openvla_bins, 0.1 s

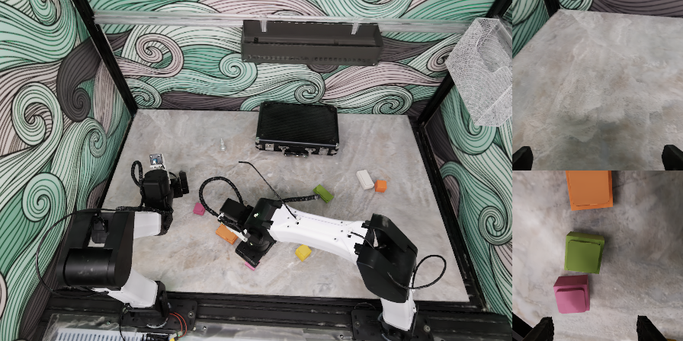R 0 222 824, -6 50 87, 62 -66 43, 61. L -289 20 948, -20 -45 87, 98 -15 14, 93. Camera 873, -1 -55 -83

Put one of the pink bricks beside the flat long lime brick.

125 130 128 127 128 126 165 128 128 128 128 128 128 255
